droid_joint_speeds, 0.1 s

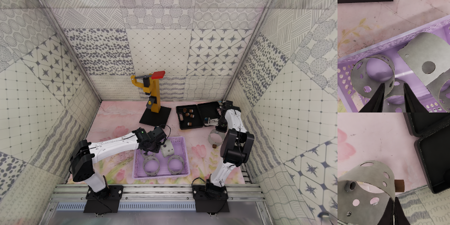R joints -16 105 88 -65 1 -88, 360 -414 120, 12 -6 -99, 94 -32 13, 2. L joints -57 96 76 -55 -14 -38, 229 27 123, 31 -9 -95, -29 -96 0, 32. Camera -118 -60 895, 63 -1 -78, 0 -100 1

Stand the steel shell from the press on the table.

[-0.03, 0.08, -0.02, 0.05, 0.02, -0.01, 1.00, 0.00, 0.00, 0.00, 0.00, 0.00, 0.00, 0.65]
